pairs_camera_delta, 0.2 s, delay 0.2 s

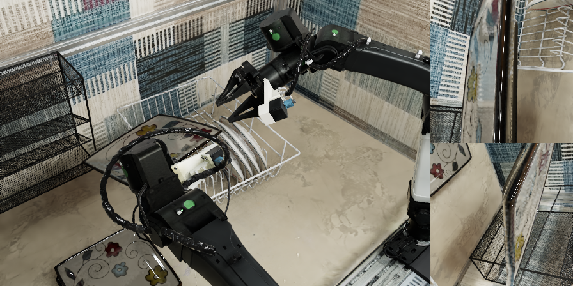R 27 -69 910, -81 58 5, -49 -63 -60, 47. L -85 44 812, -3 -30 95, 44 85 28, 7. Camera 910, 1 -75 -66

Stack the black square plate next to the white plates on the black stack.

R: position x=-22 y=+14 z=-2 rotation rx=+0.0 ry=-0.1 rz=+2.2 grip=+1 | L: position x=+0 y=+0 z=+0 rotation rx=-0.1 ry=-0.1 rz=-0.1 grip=-7
